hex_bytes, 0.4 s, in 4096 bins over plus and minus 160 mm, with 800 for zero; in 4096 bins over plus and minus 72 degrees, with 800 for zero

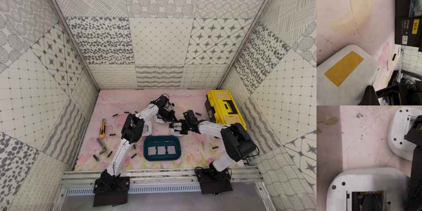R 152 858 444, -48 81 33, 3 -36 93, 3. L 152 838 493, 79 58 -20, 54 -81 -22, 0. Camera 902, 2 80 61, 100 -2 0

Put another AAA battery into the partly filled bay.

80680A7F77FA7FE7FCF69800800800800800800FFF
